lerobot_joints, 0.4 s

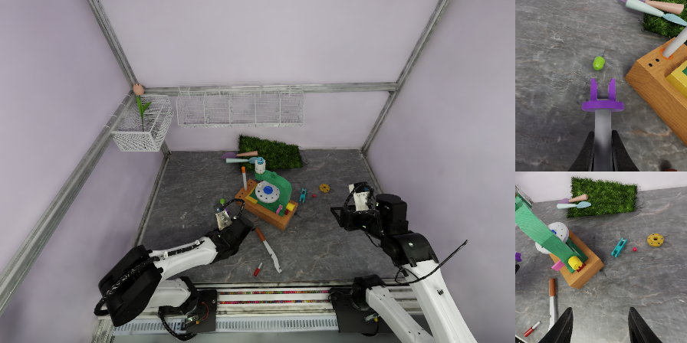R joints 9 40 49 -45 -17 8, 234 -227 244, 72 38 -58, 25 -92 -29, 49. L joints -52 74 31 -13 -44 -56, 272 176 88, 78 16 -61, 31 -94 15, 13. Camera -113 59 888, 63 -1 -78, -2 -100 0
{"right_j1.pos": 8.9, "right_j2.pos": 39.7, "right_j3.pos": 48.6, "right_j4.pos": -45.1, "right_j5.pos": -16.5, "right_j6.pos": 8.3, "right_grip.pos": 53, "left_j1.pos": -52.1, "left_j2.pos": 73.5, "left_j3.pos": 30.8, "left_j4.pos": -12.6, "left_j5.pos": -44.0, "left_j6.pos": -56.5, "left_grip.pos": 15}

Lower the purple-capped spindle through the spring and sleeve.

{"right_j1.pos": 15.3, "right_j2.pos": 44.2, "right_j3.pos": 48.5, "right_j4.pos": -24.9, "right_j5.pos": -30.9, "right_j6.pos": 17.3, "right_grip.pos": 52, "left_j1.pos": -48.2, "left_j2.pos": 52.1, "left_j3.pos": 25.7, "left_j4.pos": -5.2, "left_j5.pos": -25.4, "left_j6.pos": -38.1, "left_grip.pos": 0}
